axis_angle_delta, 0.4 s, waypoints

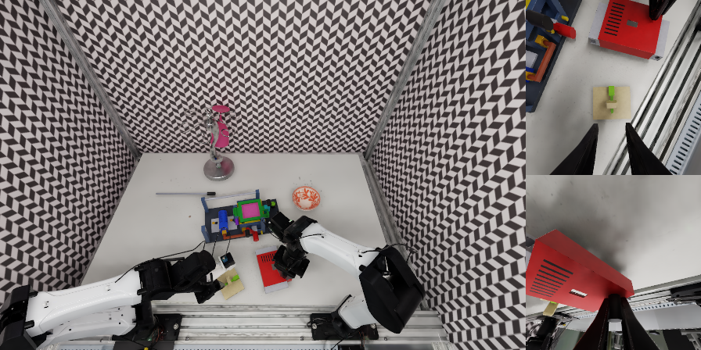R 138 -128 60, -22 18 -96, -52 -86 -4, 16. L 114 84 85, 25 -43 -87, -87 -50 0, 35. Camera -107 -60 880, 63 0 -77, 0 -100 -1

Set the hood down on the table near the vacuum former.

right position: -0.5 -0.8 -1.3; rotation: -0.97 0.20 0.14 2.9; gripper: 0.0
left position: 0.0 0.0 0.0; gripper: 3.6
